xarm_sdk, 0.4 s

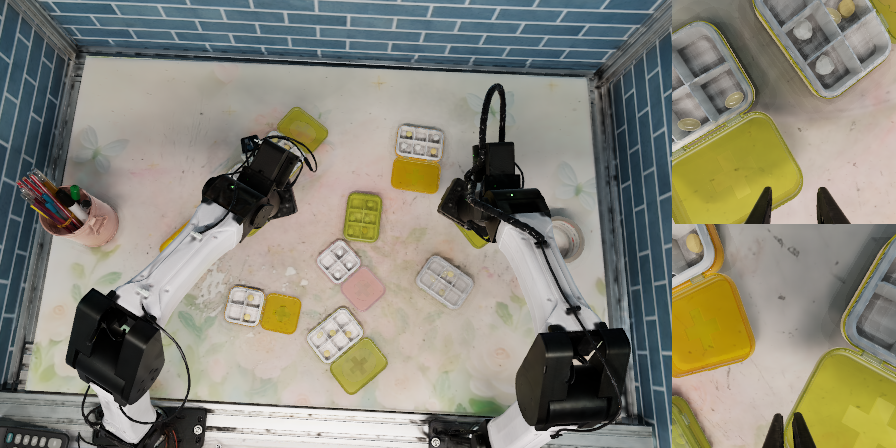R 427 -240 58, 25 15 -95, -41 -88 -25, 6. L 424 104 62, 31 -4 -95, 26 -96 12, 26. Camera 174 -27 948, 23 1 -97, 5 -100 0
right.set_servo_cartesian([426.7, -240.4, 58.4, -165.3, -9.3, -27.2])
right.set_gripper_position(52)
left.set_servo_cartesian([424.1, 104.1, 62.4, 172.6, -16.8, 17.2])
left.set_gripper_position(240)

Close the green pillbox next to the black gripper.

right.set_servo_cartesian([439.0, -245.1, 64.9, -158.3, 9.4, -38.7])
right.set_gripper_position(3)
left.set_servo_cartesian([429.0, 98.2, 65.5, 171.0, -17.5, 16.9])
left.set_gripper_position(245)
